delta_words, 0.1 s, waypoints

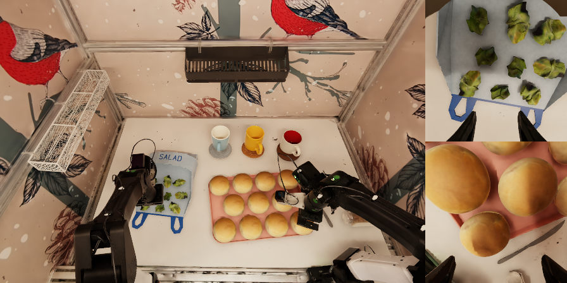R 309 793 305, 2 99 12, 29 -12 95, 93. L -231 817 358, 1 99 17, 100 -3 9, 48. Camera 897, -1 79 61, 100 1 0

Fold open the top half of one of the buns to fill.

R down 2 near 13 tipnear 7 ccw 6 tipright 6 L down 3 near 12 tipnear 9 ccw 1 close 1
